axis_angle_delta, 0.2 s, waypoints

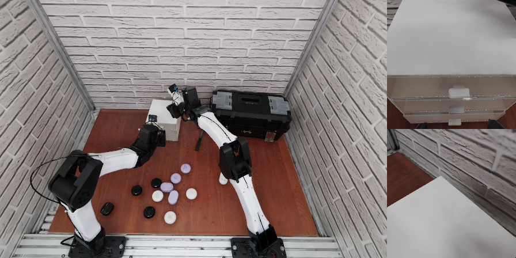R 594 54 191, 63 62 -47, 70 -72 -1, 44. L 470 117 132, 88 -9 -46, -8 -100 5, 46. Camera -116 -48 884, 63 -1 -78, 1 -100 1

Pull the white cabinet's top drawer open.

right position: 0.0 0.1 0.1; rotation: -0.48 0.19 0.86 2.3; gripper: 4.4
left position: 0.1 -0.3 -0.6; rotation: 0.90 -0.25 0.35 2.5; gripper: 4.4
